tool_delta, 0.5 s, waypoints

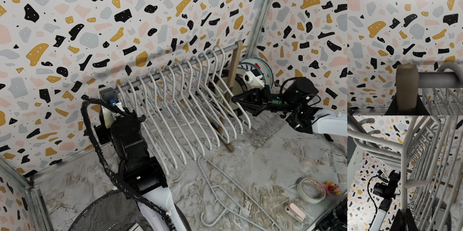R 201 524 505, -99 -14 -4, -15 95 26, 6. L -172 454 409, -50 1 86, 86 1 50, 17. Camera 870, 1 77 64, 100 -1 0

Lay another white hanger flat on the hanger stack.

R497445496501500499494 L500500500500500500483
